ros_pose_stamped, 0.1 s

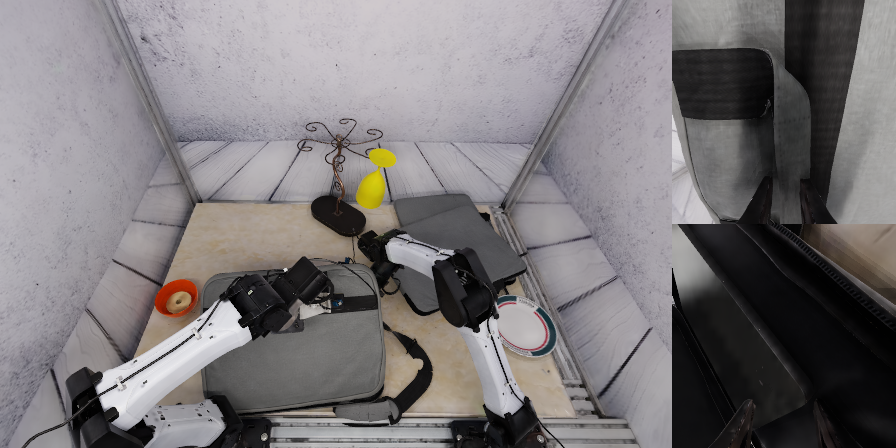R 301 18 35, -46 56 -69, 41 -56 -72, 40. L 229 160 211, 55 2 -83, -83 -9 -55, 17. Camera -128 63 876, 66 0 -75, 0 -100 1
right_pose: {position: {x: 0.3007, y: 0.0175, z: 0.0354}, orientation: {x: -0.872, y: -0.291, z: 0.139, w: 0.368}}
right_gripper: {position: 0.0404}
left_pose: {position: {x: 0.2288, y: 0.1599, z: 0.2109}, orientation: {x: -0.707, y: 0.645, z: -0.206, w: 0.203}}
left_gripper: {position: 0.0170}

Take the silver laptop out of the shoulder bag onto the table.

right_pose: {position: {x: 0.2916, y: 0.0352, z: 0.0275}, orientation: {x: -0.874, y: -0.291, z: 0.137, w: 0.365}}
right_gripper: {position: 0.0398}
left_gripper: {position: 0.0026}
